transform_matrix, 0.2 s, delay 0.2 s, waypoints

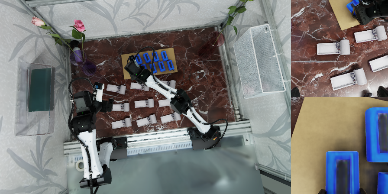R 472 99 29, 50 14 -85, 28 -96 0, 37. L 268 277 247, 52 -25 -81, -34 -94 8, 92. Camera 108 72 1103, 16 -2 -99, -11 -99 0
right matrix: 0.819 0.277 0.503 0.472 0.237 -0.961 0.142 0.099 0.523 0.003 -0.853 0.029; gripper: 0.037
left matrix: 0.782 -0.336 0.525 0.268 -0.232 -0.939 -0.255 0.277 0.578 0.077 -0.812 0.247; gripper: 0.092

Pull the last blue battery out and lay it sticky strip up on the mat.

right matrix: 0.827 0.272 0.492 0.470 0.234 -0.962 0.138 0.097 0.511 0.001 -0.859 0.024; gripper: 0.000
left matrix: 0.794 -0.326 0.514 0.267 -0.230 -0.943 -0.242 0.281 0.563 0.074 -0.823 0.243; gripper: 0.093
